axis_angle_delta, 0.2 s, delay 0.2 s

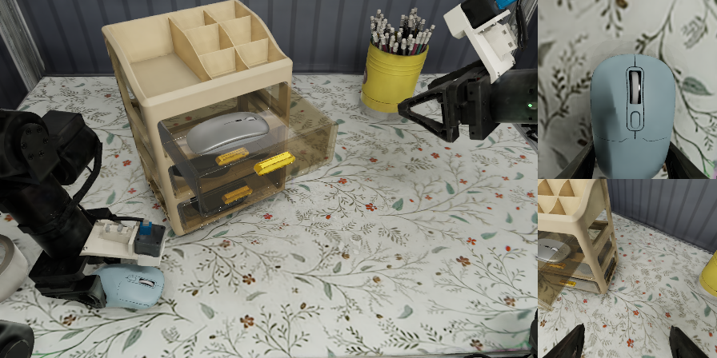R 279 -188 231, 65 63 -43, 68 -74 -5, 72. L 146 238 31, -5 -20 -98, -100 8 4, 57. Camera -133 30 497, 71 -3 -70, -4 -100 1

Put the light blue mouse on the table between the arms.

right rotation: 0.83 -0.26 -0.49 0.1; gripper: 7.2
left position: -0.4 -0.2 -0.3; rotation: -0.63 0.51 0.59 1.4; gripper: 7.0
